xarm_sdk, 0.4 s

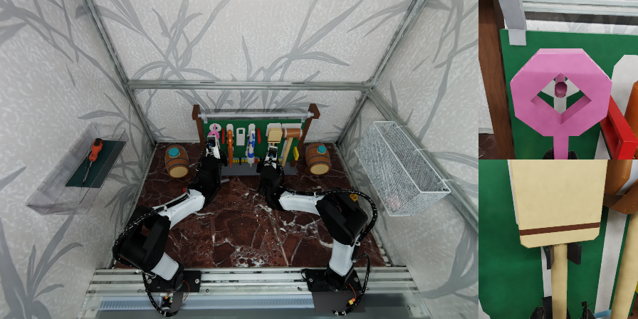R 453 -89 224, 97 -25 -1, -25 -97 -1, 25. L 453 157 284, 100 3 0, 3 -100 5, 7. Camera -116 67 883, 64 -1 -77, -1 -100 1
right.set_servo_cartesian([452.7, -88.9, 223.6, -110.4, -89.1, -83.9])
right.set_gripper_position(233)
left.set_servo_cartesian([452.8, 157.2, 284.3, 88.3, -87.4, 93.2])
left.set_gripper_position(69)

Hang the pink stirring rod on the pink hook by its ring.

right.set_servo_cartesian([452.7, -88.9, 223.8, -104.7, -89.0, -89.7])
right.set_gripper_position(238)
left.set_servo_cartesian([461.9, 156.3, 279.0, 94.6, -87.6, 87.0])
left.set_gripper_position(0)
